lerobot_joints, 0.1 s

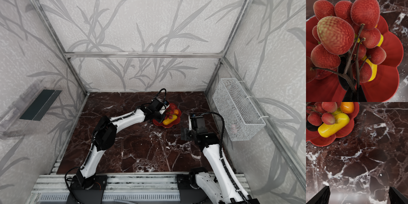R joints 8 51 45 -50 5 7, 237 -287 170, 56 -1 -83, -2 -100 0, 84. L joints -47 130 108 -29 -2 -2, 401 -130 109, 44 -44 -78, -71 -71 0, 7. Camera -128 -59 888, 65 -1 -76, 0 -100 1
{"right_j1.pos": 7.7, "right_j2.pos": 50.8, "right_j3.pos": 44.7, "right_j4.pos": -50.0, "right_j5.pos": 5.1, "right_j6.pos": 7.1, "right_grip.pos": 89, "left_j1.pos": -47.4, "left_j2.pos": 129.9, "left_j3.pos": 107.5, "left_j4.pos": -28.8, "left_j5.pos": -1.7, "left_j6.pos": -1.8, "left_grip.pos": 7}

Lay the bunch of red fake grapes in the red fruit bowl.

{"right_j1.pos": 7.7, "right_j2.pos": 50.8, "right_j3.pos": 44.7, "right_j4.pos": -50.0, "right_j5.pos": 5.1, "right_j6.pos": 7.1, "right_grip.pos": 90, "left_j1.pos": -47.4, "left_j2.pos": 129.9, "left_j3.pos": 107.5, "left_j4.pos": -28.8, "left_j5.pos": -1.7, "left_j6.pos": -1.8, "left_grip.pos": 0}
